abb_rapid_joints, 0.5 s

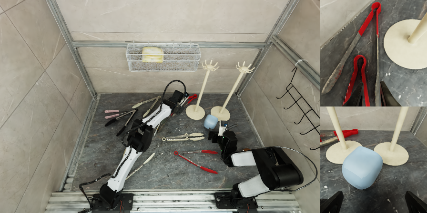R joints 8 89 17 50 12 2, 367 -291 75, 92 -9 -38, -8 -100 5, 94. L joints -35 148 134 -35 -4 14, 548 -61 74, 58 -32 -75, -67 -72 -21, 26. Camera -115 85 886, 64 -2 -77, -1 -100 1
T_ROB_R: MoveAbsJ [8.0,89.1,16.6,49.6,12.1,2.0], vmax, fine, tool0;
T_ROB_R: g_MoveTo 94.4;
T_ROB_L: MoveAbsJ [-34.6,148.4,134.4,-34.8,-4.3,14.1], vmax, fine, tool0;
T_ROB_L: g_MoveTo 25.8;

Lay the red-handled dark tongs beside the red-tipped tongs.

T_ROB_L: MoveAbsJ [-34.8,148.8,134.5,-35.1,-4.1,14.2], vmax, fine, tool0;
T_ROB_L: g_MoveTo 25.2;
